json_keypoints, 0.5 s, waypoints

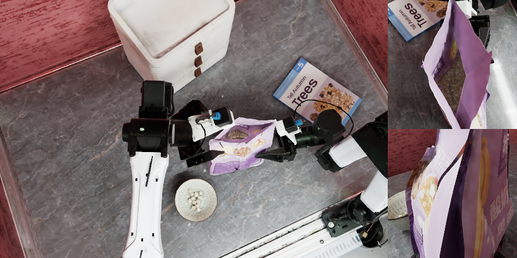R 277 -108 99, 24 97 -7, 94 -25 -21, 55. L 326 13 245, -16 -72 -67, -98 19 2, 91. Camera 177 136 1018, 22 -11 -97, -40 -91 1
{"right": {"points": [248.0, -224.3, 108.2, 241.5, -98.8, 107.2, 312.0, -117.5, 91.4]}, "left": {"points": [345.2, 99.5, 325.7, 272.0, 23.2, 246.3, 381.0, 2.0, 243.9]}}

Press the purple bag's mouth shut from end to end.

{"right": {"points": [248.0, -225.3, 107.4, 263.3, -105.1, 102.3, 295.5, -114.5, 94.5]}, "left": {"points": [345.6, 99.0, 325.6, 273.1, 23.3, 244.9, 382.6, 2.0, 243.6]}}
